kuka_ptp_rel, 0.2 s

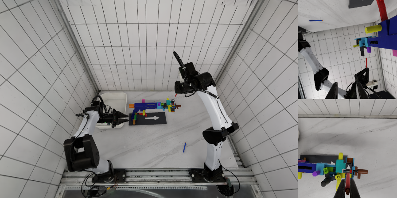R joints 25 115 147 -85 8 21, 416 -128 356, 59 12 -80, 8 -99 -9, 6. L joints 12 86 65 -65 70 -83, 282 200 231, 18 -93 -33, 97 13 18, 21. Camera -120 61 893, 65 0 -76, 0 -100 0

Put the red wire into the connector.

R: PTP_REL {A1 1.26, A2 0.93, A3 -1.65, A4 0.46, A5 1.16, A6 1.78}
R: GRIP(0.0)
L: GRIP(21.2)
